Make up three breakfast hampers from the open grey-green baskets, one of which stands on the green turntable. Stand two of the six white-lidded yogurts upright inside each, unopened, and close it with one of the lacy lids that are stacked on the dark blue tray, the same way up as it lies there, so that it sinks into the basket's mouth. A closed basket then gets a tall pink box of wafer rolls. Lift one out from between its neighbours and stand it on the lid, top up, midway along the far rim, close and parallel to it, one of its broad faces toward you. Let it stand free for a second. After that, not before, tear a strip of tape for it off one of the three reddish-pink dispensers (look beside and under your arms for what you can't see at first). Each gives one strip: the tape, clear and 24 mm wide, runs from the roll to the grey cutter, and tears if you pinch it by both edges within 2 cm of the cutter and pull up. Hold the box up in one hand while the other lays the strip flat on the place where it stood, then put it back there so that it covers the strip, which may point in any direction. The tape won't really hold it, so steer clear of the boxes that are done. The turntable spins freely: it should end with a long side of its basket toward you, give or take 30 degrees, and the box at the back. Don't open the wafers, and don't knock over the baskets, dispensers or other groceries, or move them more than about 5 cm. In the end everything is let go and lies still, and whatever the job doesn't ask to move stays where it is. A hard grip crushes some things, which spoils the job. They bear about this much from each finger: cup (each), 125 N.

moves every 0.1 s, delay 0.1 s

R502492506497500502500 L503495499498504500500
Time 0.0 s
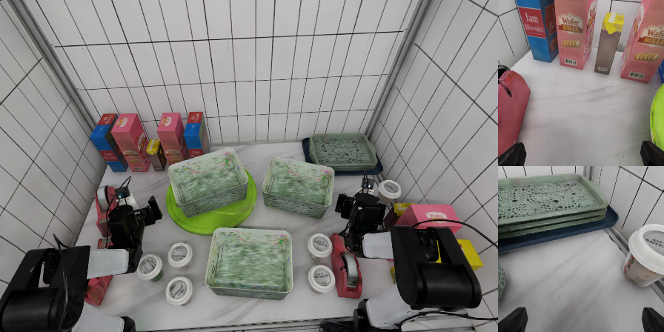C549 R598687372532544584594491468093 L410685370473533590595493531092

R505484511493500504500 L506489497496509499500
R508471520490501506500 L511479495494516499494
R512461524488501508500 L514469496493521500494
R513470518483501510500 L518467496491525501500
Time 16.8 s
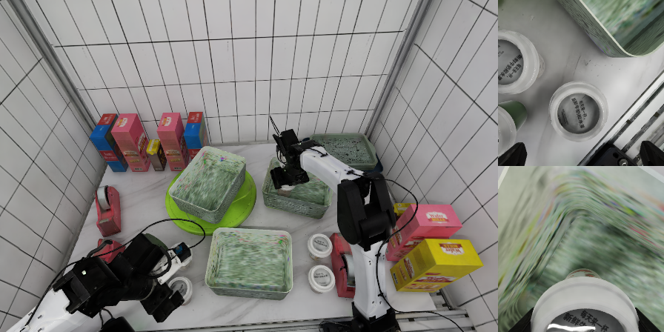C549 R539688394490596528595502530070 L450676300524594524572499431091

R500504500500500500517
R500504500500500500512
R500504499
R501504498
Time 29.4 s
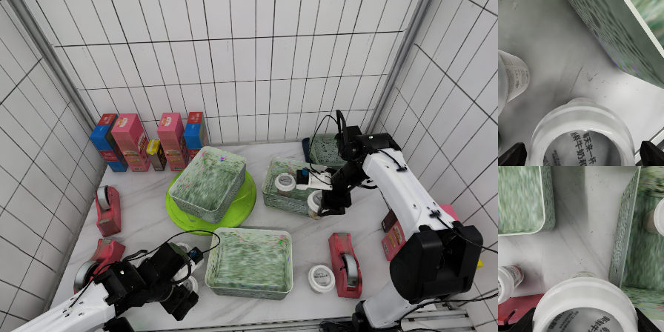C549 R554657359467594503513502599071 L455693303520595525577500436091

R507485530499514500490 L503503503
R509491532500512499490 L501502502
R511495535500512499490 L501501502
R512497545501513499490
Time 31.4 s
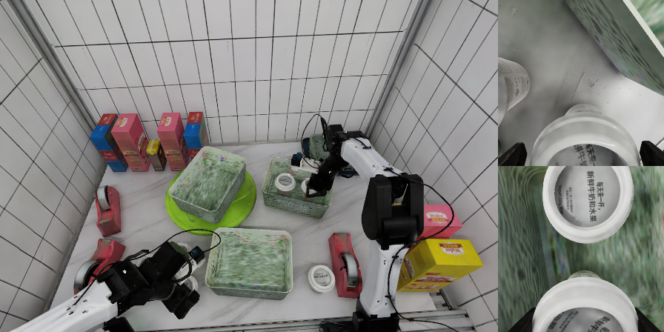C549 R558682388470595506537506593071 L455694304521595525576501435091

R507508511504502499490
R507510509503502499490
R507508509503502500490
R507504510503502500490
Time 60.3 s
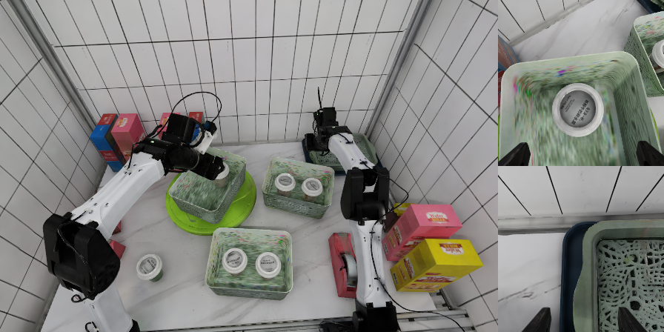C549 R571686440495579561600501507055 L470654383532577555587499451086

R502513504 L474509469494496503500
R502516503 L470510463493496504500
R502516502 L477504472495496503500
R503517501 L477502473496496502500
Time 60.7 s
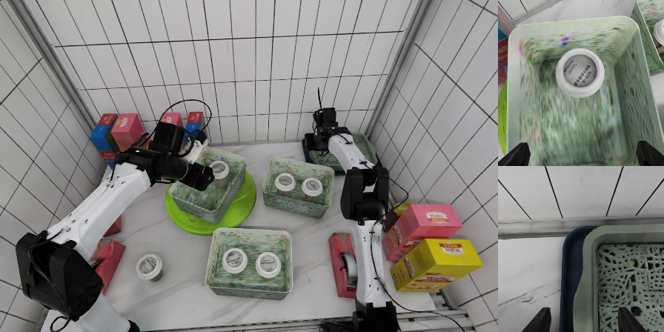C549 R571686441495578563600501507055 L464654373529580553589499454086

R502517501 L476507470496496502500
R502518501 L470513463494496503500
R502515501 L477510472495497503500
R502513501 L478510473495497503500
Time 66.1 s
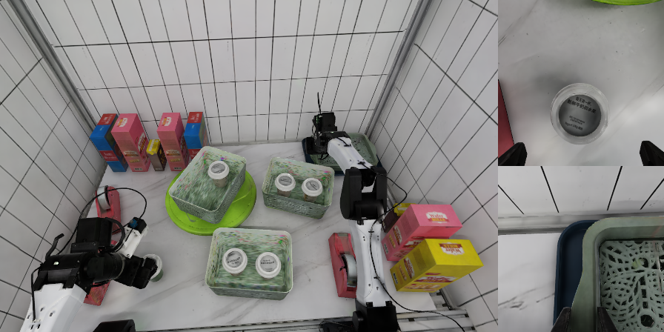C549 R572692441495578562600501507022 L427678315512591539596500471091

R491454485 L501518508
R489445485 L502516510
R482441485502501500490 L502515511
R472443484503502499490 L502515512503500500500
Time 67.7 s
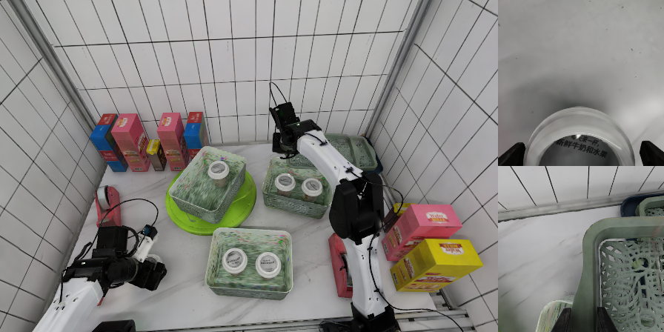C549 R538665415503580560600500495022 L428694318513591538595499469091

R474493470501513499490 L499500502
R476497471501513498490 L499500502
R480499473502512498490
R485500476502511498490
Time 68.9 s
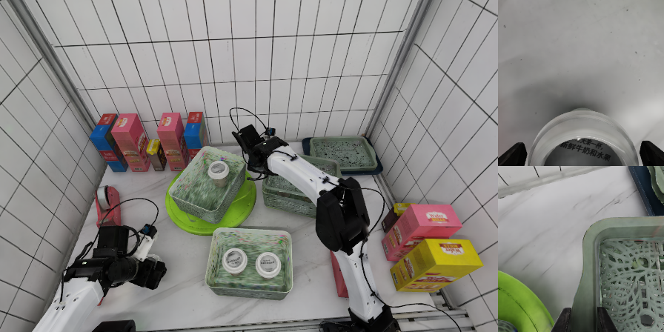C549 R521672399513580558598499479022 L428694319512591539596500471091

R499500497503503498490
R500499498503502498490
R500497498503502498490
R500494499503502498490
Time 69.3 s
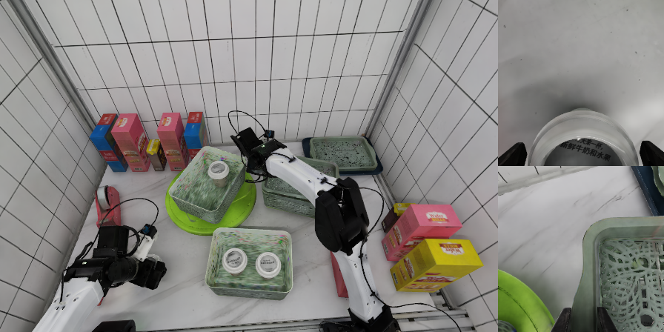C549 R520674398514580558598499478022 L428694319512591539596500471091

R501492499503502498490
R501492498503502498490
R501492498503502498490
R501493498502502498490
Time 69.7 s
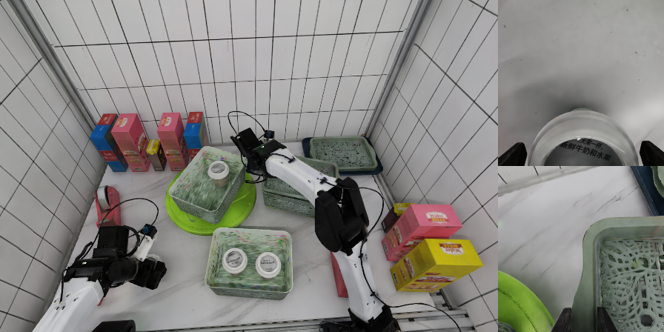C549 R520674398514580559597499477022 L428694319512591539596500471091

R501494499
R502494499
R502495500
R501495500
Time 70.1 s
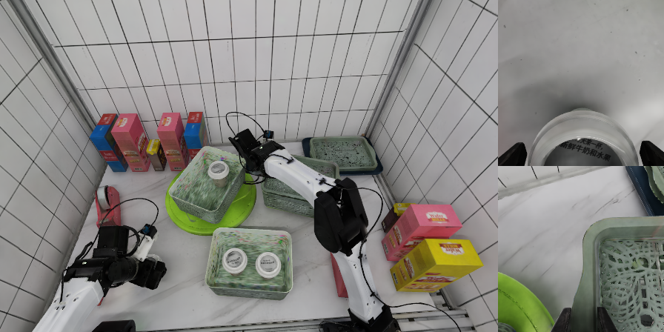C549 R520673398516579560597498476022 L428694319512591539596500471091

R500496500
R500496501
R499497501
R499498501
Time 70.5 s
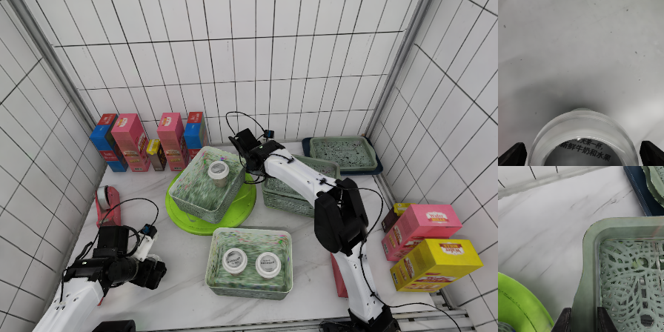C549 R520672398517579559597498476022 L428694319512591539596500471091

hold
hold
hold
hold
L500500500500500500472
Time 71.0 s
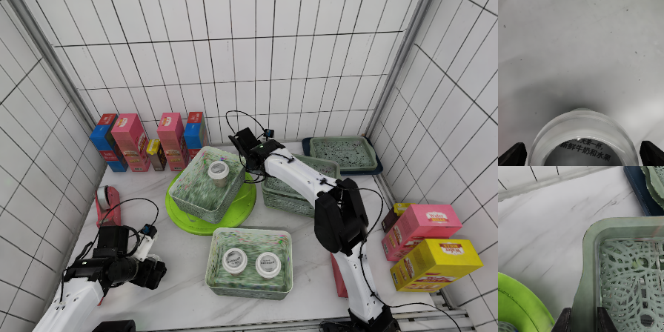C549 R520672398516578560597498476022 L428694319512591539596500471091

L500500500500500500472
L500500500500500500485
L499500500500500500493
L499500500500500500493
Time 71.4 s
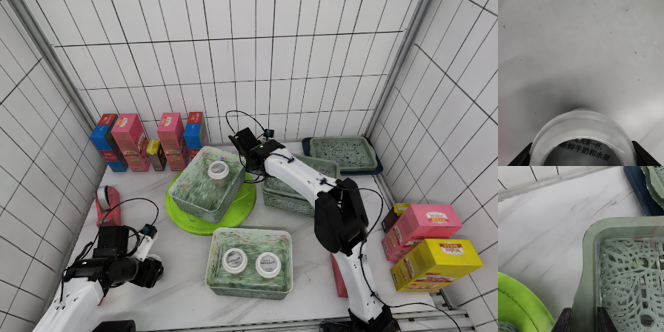C549 R520672398516578560597498476022 L428694319512591539596500471070

L500500500500500500493
R500501501 L501487500
R500501502 L501474500
R500501503 L504460504
R500501504 L509449511503500499490
R501503504 L511449514504499499490
R501506504 L512454514502497499490
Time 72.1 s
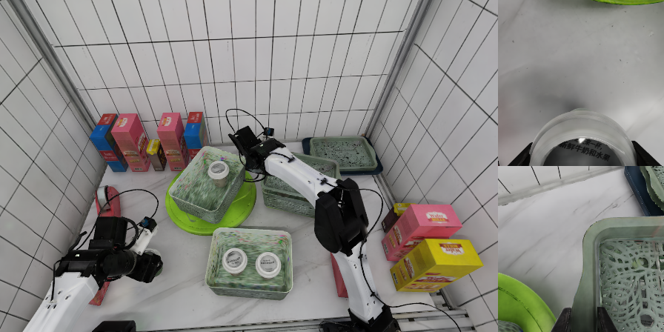C549 R520670398515578561597500476022 L430684320513591539595500468070

R501509503 L513457514501496499490
R501511503 L514457516502496499490
R501513503497500499490 L515456517504496499504
R501515502497499498490 L515455519504495499500
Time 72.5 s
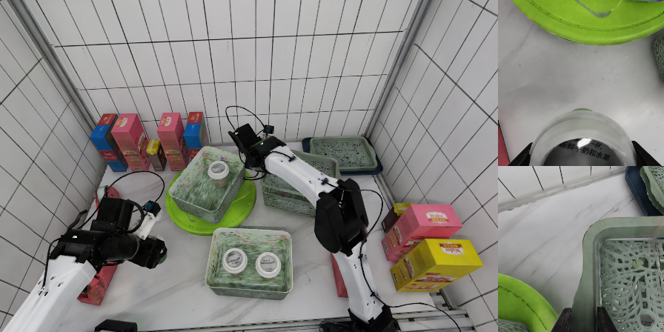C549 R519668399515577562597501476022 L436672325515591540594499467070

R501517502497499498490 L515456520504495499490
R501517502496500498490 L516456522504495499490
R501517502496500498490 L516458522505495499490
R501517502497500498490 L516458522505495499504
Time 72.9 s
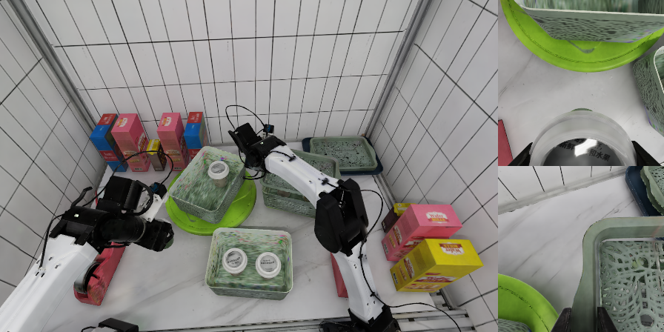C549 R519668399515577562597501476022 L442660331516590541594499467070

R502515500497500498490 L516460525505495499500
R502509500 L516461528505495499490
R502506500 L517463529505496499490
R501505499 L517468532505496499490
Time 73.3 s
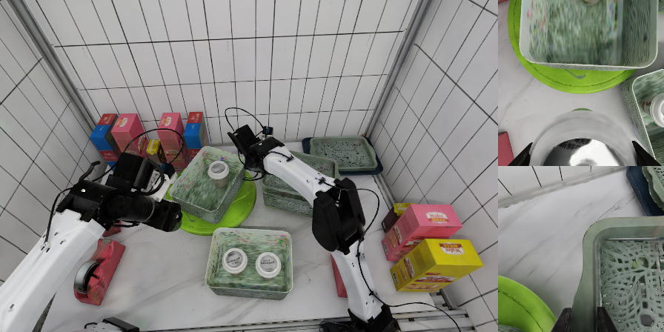C549 R519671400516578561597499476022 L449650339516589544594499467070

R500504499 L517471535505496499504
R500503499 L517474537505496499500
R500502499 L517481540504497500490
R500502499 L517486542503497500490
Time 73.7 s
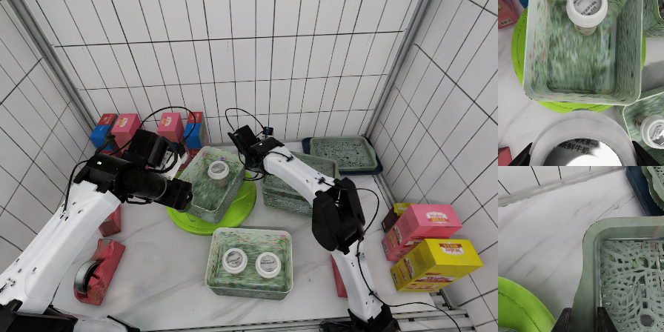C549 R520671400516578560597499476022 L456644350516588545595499468070

L517489542503497500490
L516499540500498501490
L516507537498500502504
L514511533497500502500
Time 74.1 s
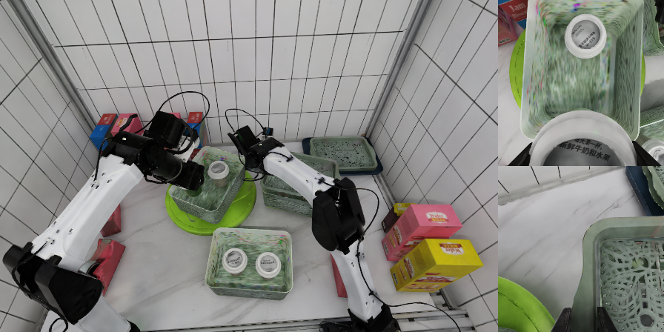C549 R520672400516578560597498476022 L461645363515589543595499468070

L511520524497501502490
L508526516498501502490
L505523511
L504526510502501500504
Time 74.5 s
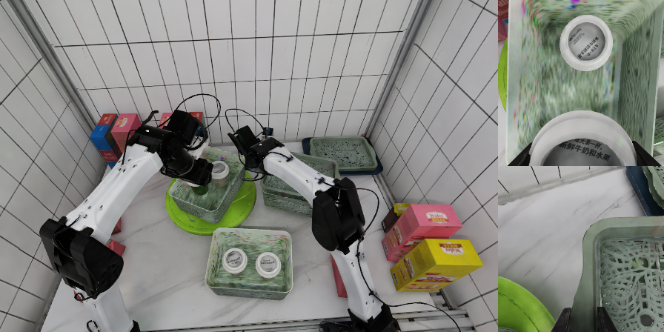C549 R520672400516578560597498476022 L464653369513592536595500468070

L504527510503501499500
L504524510504501499490
L504510511506500498490
L504502513508500497490
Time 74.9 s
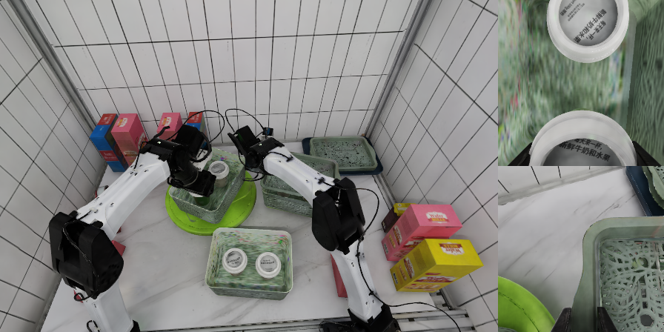C549 R520672400516578560597499476022 L464666368511594532595500468070

L503500512508500497490
L502501510507500498504
L502498508506500498500
L502494509507500498490
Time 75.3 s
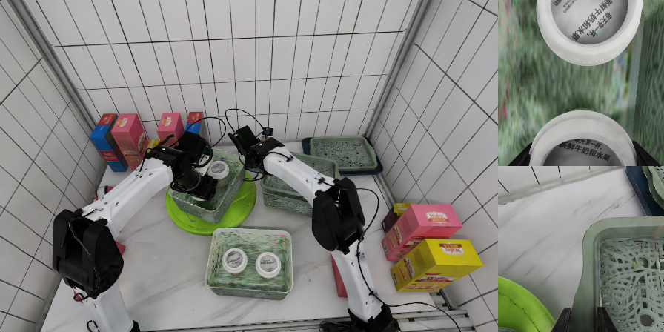C549 R520672400516578560597499476022 L464671369511594532595500468070

L502494509507500498490
L501495507506500498490
L501495507506500498504
L501493507506500498500
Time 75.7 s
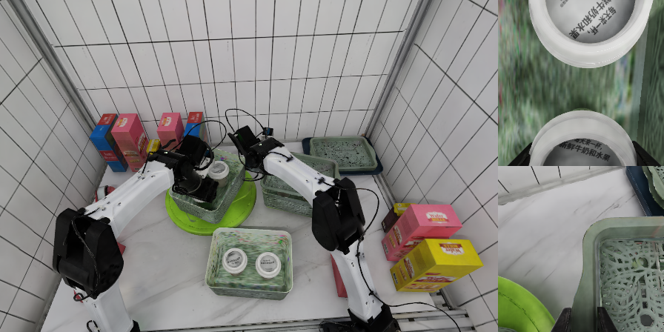C549 R520672400516578560597499476022 L465674370512594533595500468070

L501491507506500498490
L501491507506500498490
L501491507505500498490
L501491507505500499504
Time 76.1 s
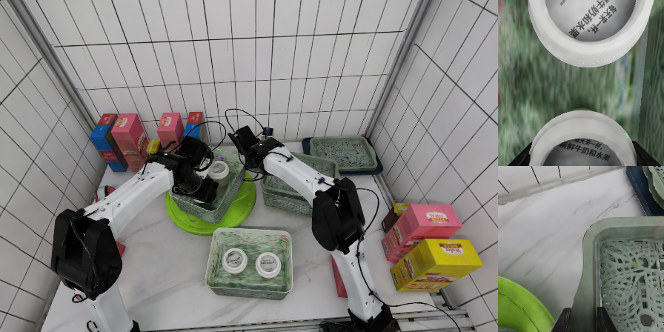C549 R520672400516578560597499476022 L465674369512593534595500468070

L501490507505500499500
L501491507505500499490
L501491507505500498490
L501491505504501499490
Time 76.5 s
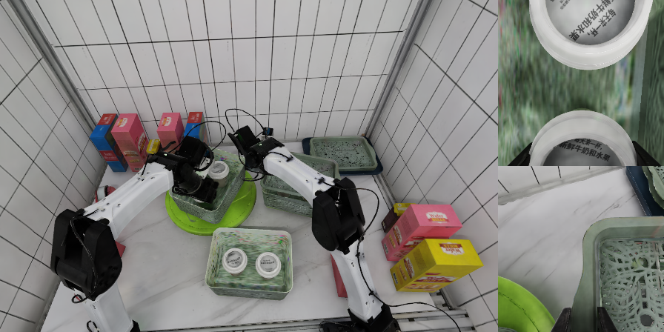C549 R520672400516578560597499476022 L465674370512593535595500468070

L500493502502501499504
L500494500
L499494499501500500490
L499495499
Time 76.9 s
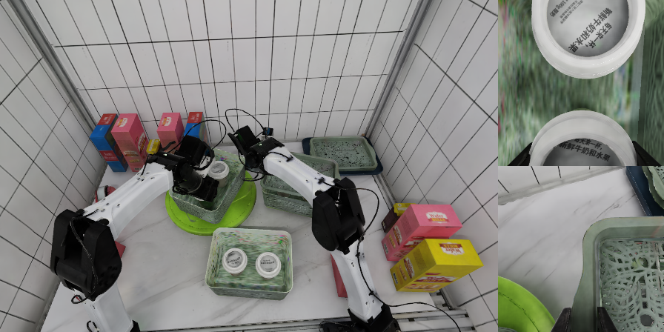C549 R520672400516578560597499476022 L465673371513592537594500467070

L500497499
L500499500500500500504
hold
L499501500499500500490
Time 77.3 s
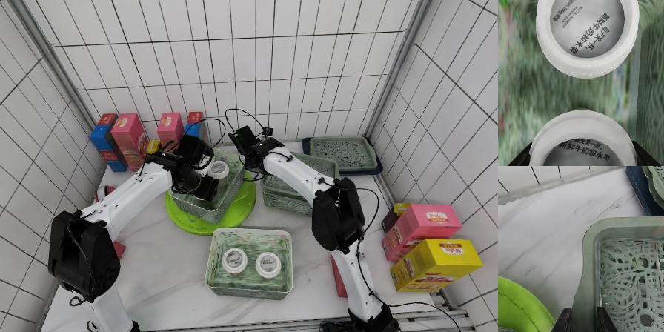C549 R520672400516578560597499476022 L465672371514591538594500467070

R500502500
R500503500
R500506500 L500500500500500500504
R499506501
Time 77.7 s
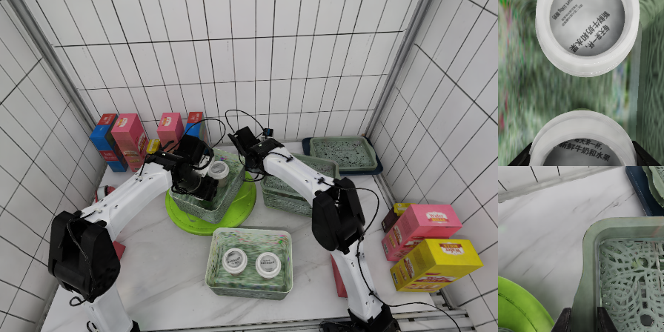C549 R520673399517579559597498476022 L465672371514592538594500467070

R499505502 L500500501500500500490
R498504503
R498505503
R498505503 L500500501500500500504
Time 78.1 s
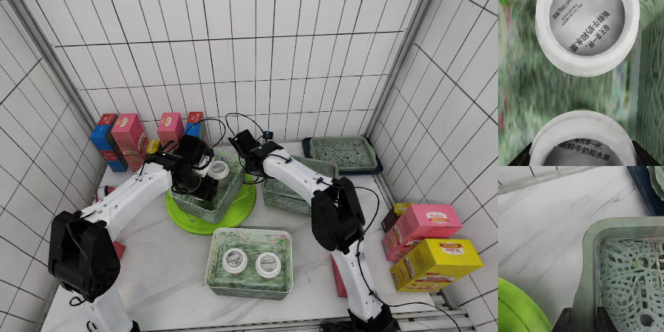C549 R520675399517579559597497476022 L465672371513592538594500467070

R498505503
R498505502 L500500501500500500490
R498504502
R500500500500500500490
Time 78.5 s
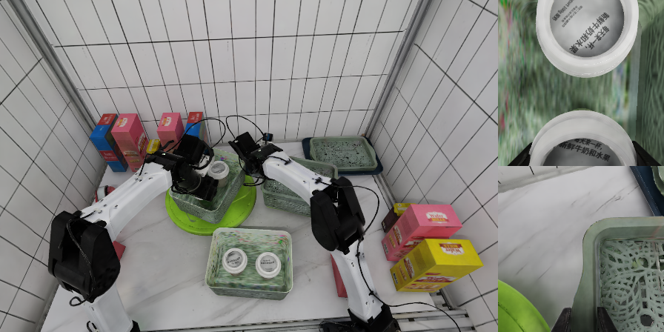C549 R520677399517578560597497476022 L465672371514591538594500467070

R500500500 L500501500500500500504
hold
L500501500500500500490
L500503500
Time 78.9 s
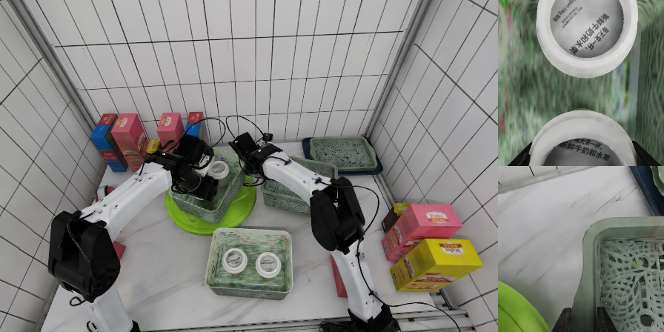C549 R520677399517578560597497476022 L465672371514591538594500466070

L500505500
L500507500500500500504
L500509500
L500510499499500500490
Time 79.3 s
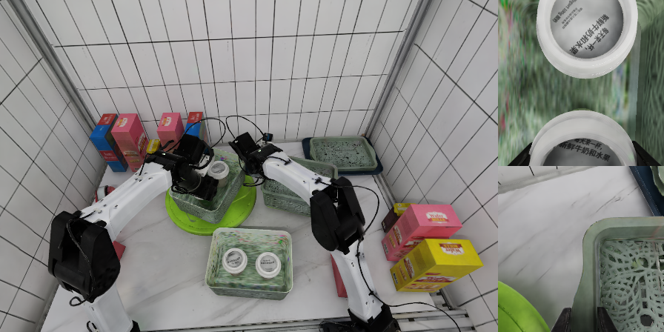C549 R520677399517578560597497476022 L465672371514591538594500466070

L499512499
R500500500500500500523 L499511498499499501517
R500500500500500500523 L499511498499499501517
R500500500500500500520 L499511498499500501512
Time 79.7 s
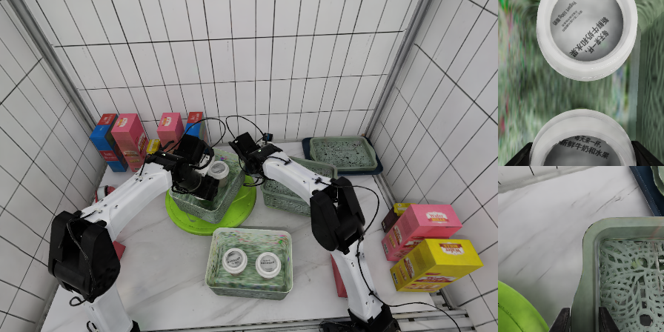C549 R520678399517579559597497476034 L466672372514591539594500466080

R500498501 L498511496
R500496502 L498512495
R500496502 L498509496
R500482502 L499491498
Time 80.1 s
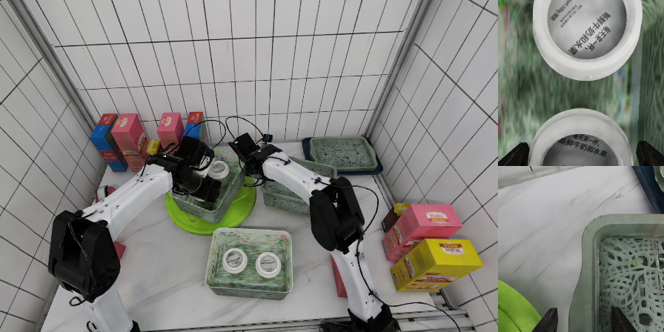C549 R520678399517579559597496476044 L465674372514591539594500466086

R500468502 L500476500
R514457509502499501500 L496455499501501499500
R530457513500497500500 L493440499503503499500
R543475515498496498500 L484450494503507498500
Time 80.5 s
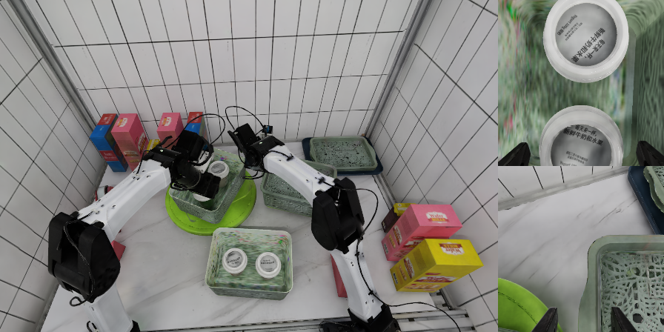C549 R520669402515578561597499477044 L465666373514590540594500466086

R547484516498495498500 L477463489504510498500
R542488516500494500500 L474474485504512497500
R524487510502493501500 L483483487504511497500
R521485512504492502500 L485487488504512496494
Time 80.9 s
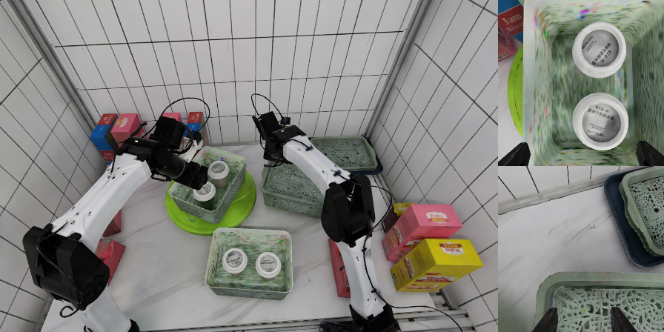C549 R537669409517580557597495477044 L458654372518587545592501461086

R522484516505492503500 L485489490505514495494
R528485520505492503500 L480487491507515493500
R524485517505493503500 L485486494508512494500
R525489518504493502500 L484484493509514493493
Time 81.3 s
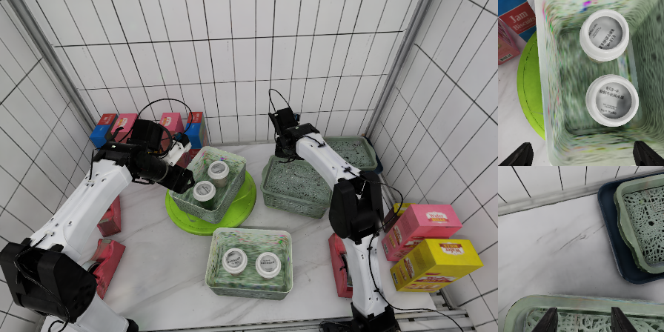C549 R546669414514581557598496483044 L450653369525585546588499453081

R523494519504492502500 L482486492510515492493
R525497522504491502500 L474488490510516491500
R517498519504492502500 L481488492508513493500
R520507521503492502510 L484487492509515492487
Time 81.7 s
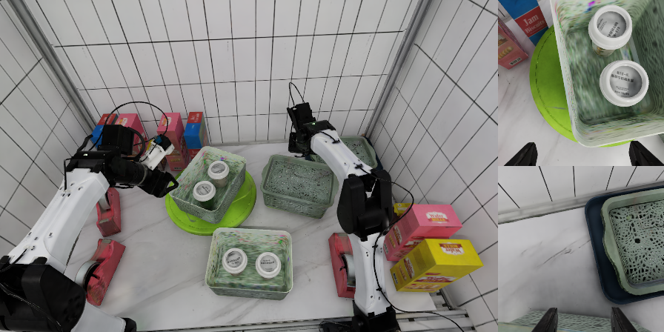C549 R556669420510580559599497487044 L439651367534580549584498446074

R519514524502490502510 L482488490509517491487
R519518526502489502506 L476490487509517490493
R515514523503491501500 L481491487508514491500
R512510520504491501500 L490492486507515492493
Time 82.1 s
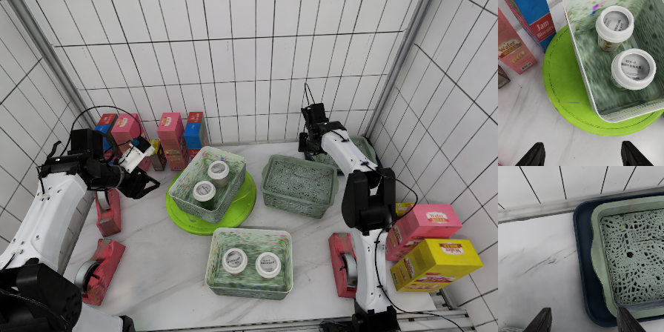C549 R565675425506582557600498493054 L428650366542574552579498439062

R506505519505491501500 L495492485506515492493
R504504519505491502500 L495492486505513492500
R502504517505492502500 L494494488503511492500
R504504515504494502500 L497495491503510492500
